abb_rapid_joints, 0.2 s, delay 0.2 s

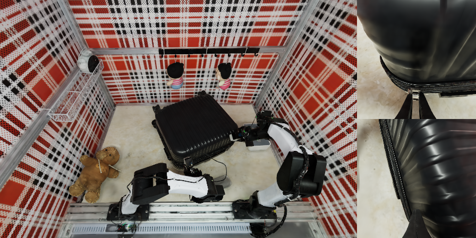R joints -8 89 69 -63 -43 -112, 310 -237 171, 20 66 -73, 92 12 36, 0. L joints -83 115 76 -72 -59 -114, 180 19 110, 83 29 -48, 32 -95 -2, 8. Camera -121 55 878, 64 0 -77, -1 -100 -1
T_ROB_R: MoveAbsJ [-8.4,89.2,69.0,-62.9,-42.8,-112.2], vmax, fine, tool0;
T_ROB_R: g_MoveTo 0.0;
T_ROB_L: MoveAbsJ [-83.3,115.4,75.7,-71.9,-59.1,-114.0], vmax, fine, tool0;
T_ROB_L: g_MoveTo 7.9;

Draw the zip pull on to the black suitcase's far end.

T_ROB_R: MoveAbsJ [-8.1,91.5,70.3,-63.6,-42.0,-112.0], vmax, fine, tool0;
T_ROB_L: MoveAbsJ [-83.2,116.7,77.7,-69.1,-60.6,-110.6], vmax, fine, tool0;
T_ROB_L: g_MoveTo 0.0;
